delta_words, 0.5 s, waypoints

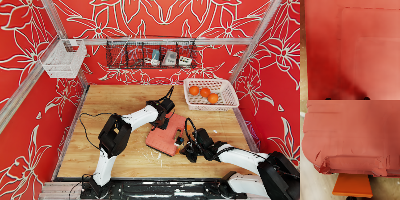R 179 845 316, -56 80 19, 38 4 93, 0. L 59 805 470, 10 96 25, 92 1 -39, 29. Camera 876, 0 77 64, 100 0 0

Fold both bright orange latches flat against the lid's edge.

R right 45 up 9 away 47 tipaway 2 tipleft 2 L down 7 near 5 tipnear 2 close 1
